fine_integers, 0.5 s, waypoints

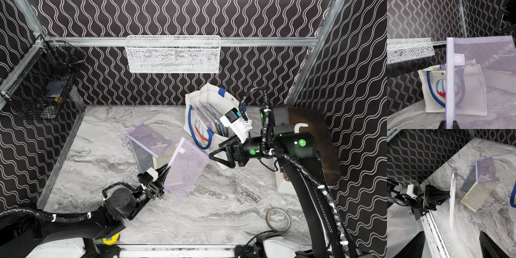R 226 -131 344, 24 82 -52, 75 -50 -43, 69. L 239 37 212, 79 -61 6, -59 -79 -18, 10. Camera -129 -55 885, 63 0 -78, 0 -100 0
22616,-13082,34414,-20672,-8211,-7727,6941,23885,3657,21181,17753,-7864,20090,982

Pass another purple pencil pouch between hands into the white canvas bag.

23082,-12076,33849,-20716,-8199,-7823,7046,23946,3560,21629,17631,-7761,20168,0
